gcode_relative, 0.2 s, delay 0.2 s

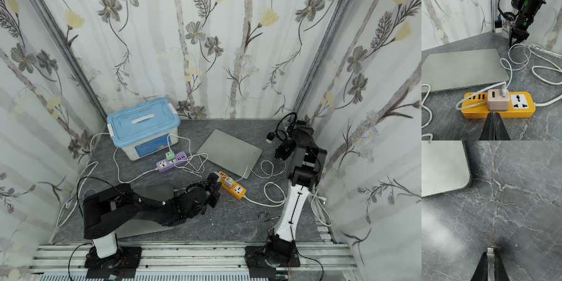R 470 -430 18, 19 23 -95, 72 -69 -2, 6. L 255 -106 113, 71 -64 -30, -67 -74 -1, 0. Camera -127 -68 887, 63 0 -78, 0 -100 0

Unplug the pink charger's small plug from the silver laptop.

T1 G91 G1 X0.0 Y0.0 Z0.0 A0.0 B0.0 C0.0 S0.0
T2 G91 G1 X-0.6 Y-0.7 Z-1.2
